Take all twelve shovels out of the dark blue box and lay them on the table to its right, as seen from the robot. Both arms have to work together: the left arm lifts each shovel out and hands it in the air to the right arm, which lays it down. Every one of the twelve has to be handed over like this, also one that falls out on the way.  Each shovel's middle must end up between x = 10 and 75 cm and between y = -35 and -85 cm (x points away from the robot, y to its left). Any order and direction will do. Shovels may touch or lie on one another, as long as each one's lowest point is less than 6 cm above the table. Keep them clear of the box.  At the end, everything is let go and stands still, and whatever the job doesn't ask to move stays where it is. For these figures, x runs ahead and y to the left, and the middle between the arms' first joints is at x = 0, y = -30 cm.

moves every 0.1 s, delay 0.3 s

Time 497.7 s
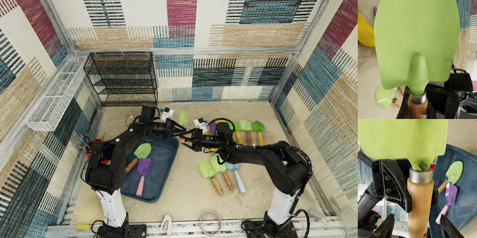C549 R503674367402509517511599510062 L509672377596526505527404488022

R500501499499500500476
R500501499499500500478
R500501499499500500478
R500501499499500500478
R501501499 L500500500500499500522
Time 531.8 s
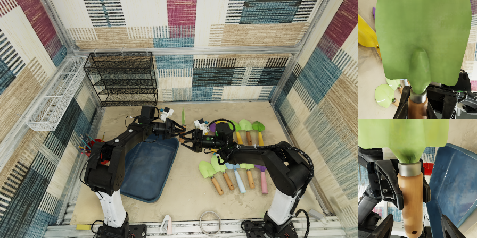C549 R504674366402510517512599507064 L509671377596526506526404487022

L500502501
L500502501
L500502501
R500500500500500500460 L500502501
R500500500500500500460
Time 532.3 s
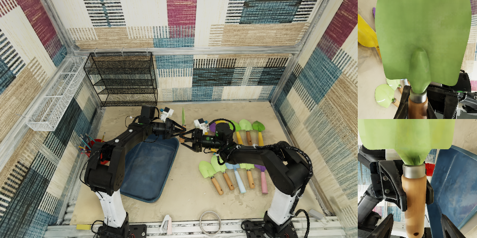C549 R503674367402509517511599509064 L509672377596526506526404487022

R500500500500500500460
R500501500500500500474
R500502499499500500478
R500502500499500500478
R500502500499500500478
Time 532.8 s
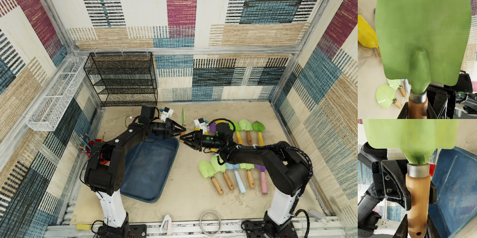C549 R503673367402508517510599510022 L509672377596526507527405487022

L500501500500501500523
L500501500500501500523
L500500500500501500520
hold
hold
hold
